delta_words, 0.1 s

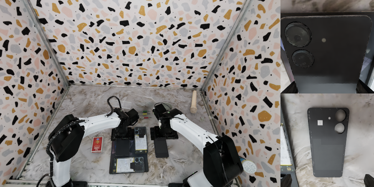R 147 744 342, 0 100 7, 100 -1 6, 100. L -81 791 350, -2 100 0, 100 2 5, 80. Camera 831, 2 74 68, 100 -3 0

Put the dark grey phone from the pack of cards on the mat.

R right 0 close 1 L right 11 up 4 away 6 tipaway 1 tipright 1 close 19
